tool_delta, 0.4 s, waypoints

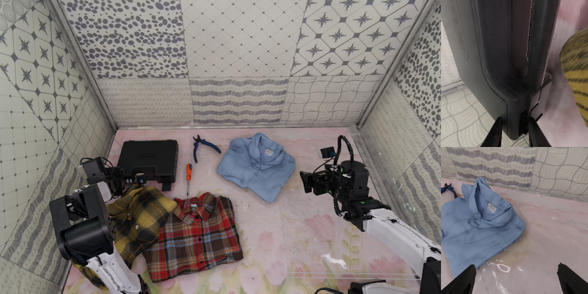R 309 724 491, -23 49 84, 96 0 27, 91. L -395 830 544, -7 70 72, 4 72 -70, 30. Camera 893, -1 77 64, 100 1 0

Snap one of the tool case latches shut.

R500500500500500500501 L508542489487504496540
